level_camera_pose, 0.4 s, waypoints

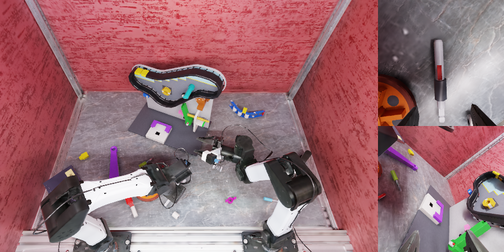R 63 808 465, -93 10 35, 15 -77 62, 51. L -35 885 306, 18 96 21, 80 -2 -60, 58. Camera 962, 2 82 57, 100 -3 0
R516702366407510535515423562051 L491721327518596521580498440058

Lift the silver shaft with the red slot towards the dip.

L489723326515597520581500441059
